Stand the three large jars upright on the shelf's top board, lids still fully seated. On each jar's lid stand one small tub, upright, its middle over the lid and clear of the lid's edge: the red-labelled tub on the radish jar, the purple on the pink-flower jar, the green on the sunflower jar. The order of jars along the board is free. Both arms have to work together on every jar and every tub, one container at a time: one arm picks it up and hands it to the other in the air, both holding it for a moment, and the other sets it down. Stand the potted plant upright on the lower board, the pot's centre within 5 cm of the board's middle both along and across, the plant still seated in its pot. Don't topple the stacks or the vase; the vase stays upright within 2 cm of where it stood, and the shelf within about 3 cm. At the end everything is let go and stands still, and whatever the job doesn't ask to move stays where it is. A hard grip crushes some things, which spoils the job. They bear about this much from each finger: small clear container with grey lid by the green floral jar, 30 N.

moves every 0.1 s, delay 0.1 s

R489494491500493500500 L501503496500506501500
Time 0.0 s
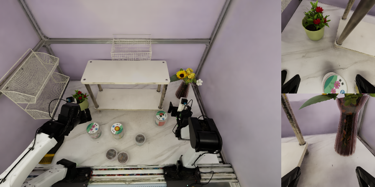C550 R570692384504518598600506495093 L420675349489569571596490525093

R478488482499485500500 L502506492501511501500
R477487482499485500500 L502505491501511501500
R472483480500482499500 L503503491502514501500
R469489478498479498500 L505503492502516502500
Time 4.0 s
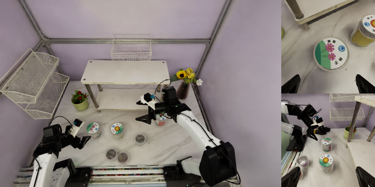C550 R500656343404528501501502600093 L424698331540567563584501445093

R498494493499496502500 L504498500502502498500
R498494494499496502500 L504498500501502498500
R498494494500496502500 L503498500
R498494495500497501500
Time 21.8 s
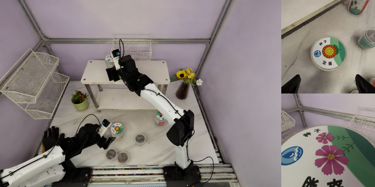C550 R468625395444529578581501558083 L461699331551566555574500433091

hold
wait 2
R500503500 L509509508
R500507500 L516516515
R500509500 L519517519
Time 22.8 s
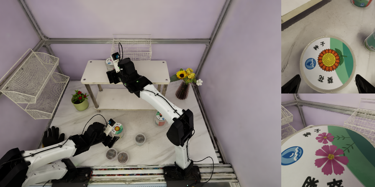C550 R467631396445532577581500558083 L466708336549569553573500432091

R503497497503500503500 L510498513504499497500
R504499496 L509498511504499497500
R504501495 L508501511503499498500
R504502495 L508501510
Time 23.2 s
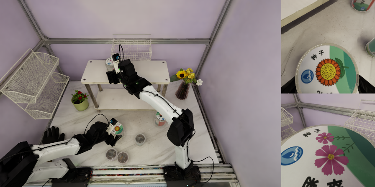C550 R467631396444529578581501558083 L468709338550567554573500432091

R504502495 L508501510
R505502494 L508501510
R505502494 L507499509
R505502494 L506496508
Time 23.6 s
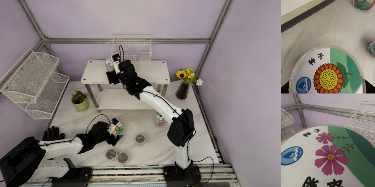C550 R466631396444527578581501558083 L469712340550568554574500432091

R505502494 L505494507
R505502494 L505494506
R504502495 L504495506
R503502497 L504495505
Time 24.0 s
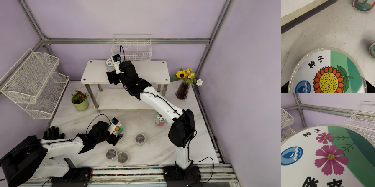C550 R467631396444527578581501558083 L470712340550567555574500432091

R502502498 L504495505
R501502499 L503495504
R501502499 L502497502
hold
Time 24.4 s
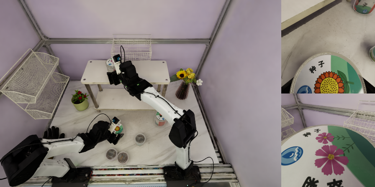C550 R468631395444528578581501558083 L471710342551566556574500433091

hold
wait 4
R500501500500500499514 L500501499499500500495
R500501500500500499510 L500501499499500500495
R500501500500500500507 L499501499499500500492
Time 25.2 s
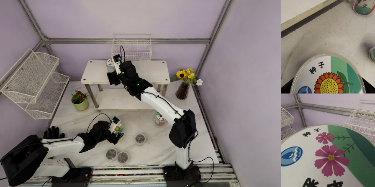C550 R468632395444529578581501558088 L471710342551565556574500433088

R499498501 L499501499499500500492
R499496501 L499501499499500501492
R499494501 L499501499499501500492
R499494501 L499501499499500500495
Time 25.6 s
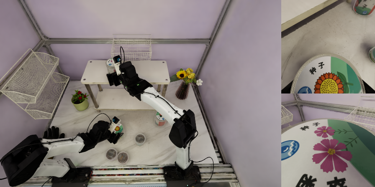C550 R468633395444530577581501558091 L471710342551565556574500433083

R499494501 L499501499500500500495
R507489489501499501500 L496488495500501501506
R515485477501498501500 L493475491500502501500
R523482467501497501500 L490464488
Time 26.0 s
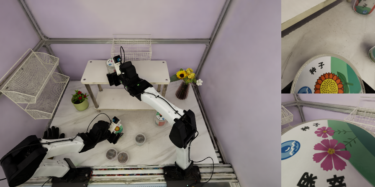C550 R469633394444530577581501558091 L470709341550567555574500433083

R518482473501497501500 L495467493
R516487472501494501500 L501469495501507500500
R516497471499491499500 L504472495499512501500
R519506466498488497500 L507465496499515501500
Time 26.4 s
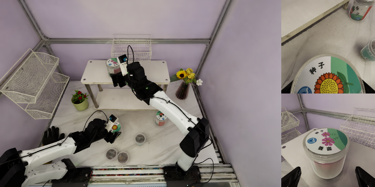C550 R476624384441525577580502560091 L469700339551566555573500431083

R513503474498490497500 L507467498501513499500
R516504474499487498500 L511465497502516498500
R518510472499483498500 L513467496501519499500
R517518472497482497500 L513467498501518499500
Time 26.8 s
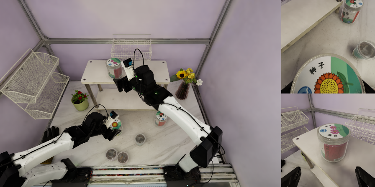C550 R482623374433525570573502569091 L471690339557567548564500424083

R515517471498479498500 L517461499502521498500
R512517468499476498500 L518461498501523499500
R509520473499479498500 L515469496500521499500
R508520473499478498500 L516466496500522499500
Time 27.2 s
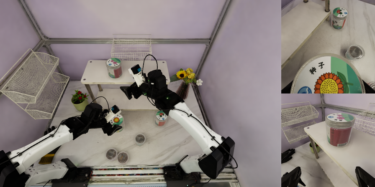C550 R489627366423527558560502580091 L475678341564567538551500414083

R508521470499475499500 L516466494500524499500
R508518475499479499500 L513471494500520499500
R510520472499477499500 L514467494500521498500
R510521468499475499500 L514465492499523498500
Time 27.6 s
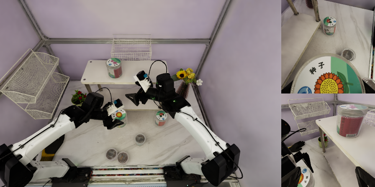C550 R494631360414527543545502589091 L479668342570567526535500406083

R509522472498478499500 L513469494499520498500
R511526469498477499500 L513467494500522498500
R512529466497475499500 L512467490498524499500
R512527470497478499500 L511471492498520499500
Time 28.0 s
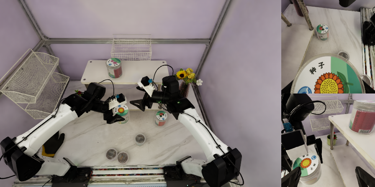C550 R498636353407526527528500596091 L484658343573567514518500402083

R509532471497479500500 L506483491498514498500
R506538470497479500500 L500497486497509498500
R506543471496480500500 L499500489497506498500
R492538477496484500500 L501498493498505497500
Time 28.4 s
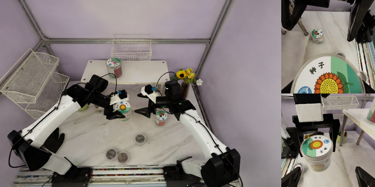C550 R501646345404527508508499600091 L486653342573568505507500400083

R477533483496488500500 L501497495499504497500
R467531490495492500500 L501497496499504497500
R472523494496494501500 L502497497499503497500
R476517502496499500500 L502498498
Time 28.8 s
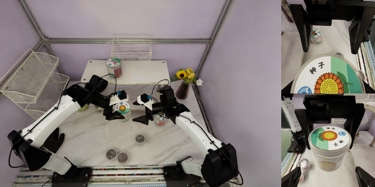C550 R495653339404527498497499600091 L486652341574567503504499400083

R479513506496501500500 L502498499
R478513505496501499500
R480515504494501499500
R484515504494502498500
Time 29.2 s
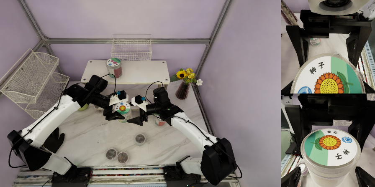C550 R489654339403525497496497600091 L486652340576566501503498400083

R487515504494502498500
R488515503494501498500
R489516503494501498500
R488516502494501498500
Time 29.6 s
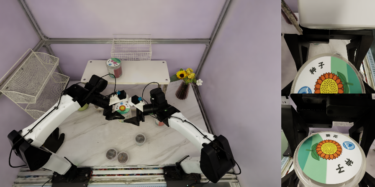C550 R485655340403525498497497600091 L486652341575566501503498400083

R488515501494500497500
R491514501494500497500
R494514501494500497500
R496511501495500498500
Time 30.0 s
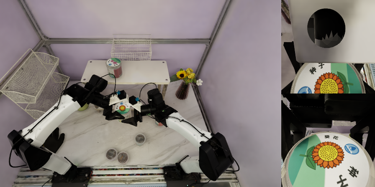C550 R482657340403526498498498600091 L486652341575566501503498400083

R497510501495500498500
R497511501495500498500
R498511501495500498500
R498510501495500498500
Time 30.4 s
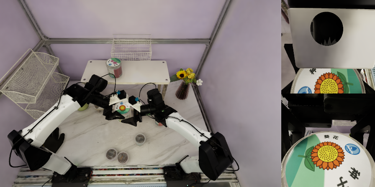C550 R482657340403526498498499600091 L486652341575566501503498400083

R499508500496500498500
R500504499
R500503499
R500502499
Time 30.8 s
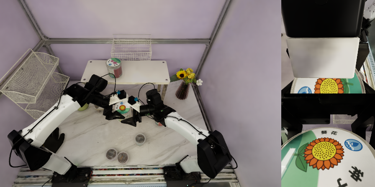C550 R481659340404527498498502600091 L486652341576565501503498400083

hold
hold
hold
hold
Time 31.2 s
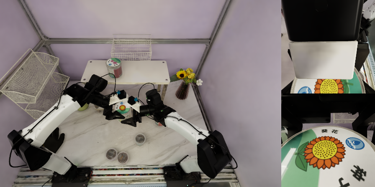C550 R482659340404527497498503600091 L486652341576565501503498400083

hold
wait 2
R500499501501500501495
R500499500501500501495
R500499500501499501492
